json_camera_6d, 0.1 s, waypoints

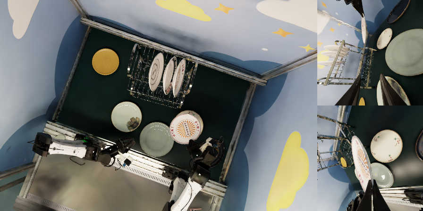R 178 198 1195, -17 -51 84, 41 74 53, 4. L -149 204 1250, 88 -41 24, 1 51 86, 42. Camera 1457, 0 -7 -100
{"right": {"position": [0.178, 0.198, 1.195], "rotation": [0.897, -0.433, -0.087, 0.409, 0.740, 0.534], "gripper": 0.004}, "left": {"position": [-0.149, 0.204, 1.250], "rotation": [0.479, 0.752, -0.453, 0.008, 0.512, 0.859], "gripper": 0.042}}

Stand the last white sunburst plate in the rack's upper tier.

{"right": {"position": [0.122, 0.193, 1.174], "rotation": [0.790, -0.600, -0.127, 0.564, 0.628, 0.537], "gripper": 0.000}, "left": {"position": [-0.150, 0.204, 1.250], "rotation": [0.474, 0.753, -0.457, 0.014, 0.513, 0.859], "gripper": 0.042}}
